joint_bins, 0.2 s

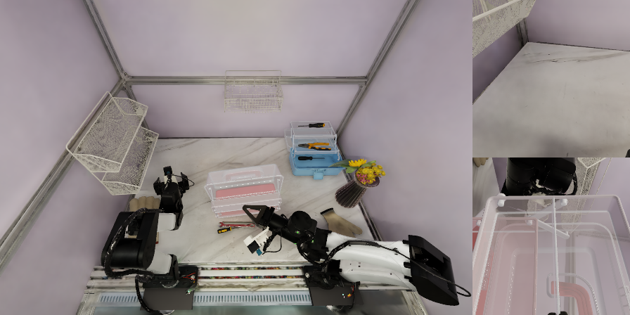R joints 62 62 23 38 3 -101, 171 21 246, 49 87 -2, -15 11 98, 3. L joints -2 86 19 52 -22 2, 376 354 130, 90 35 -25, 33 -94 -11, 92. Camera -110 63 877, 63 -1 -78, -1 -100 1

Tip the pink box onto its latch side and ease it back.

110 136 147 107 112 145 0 128 128 128 128 128 128 255
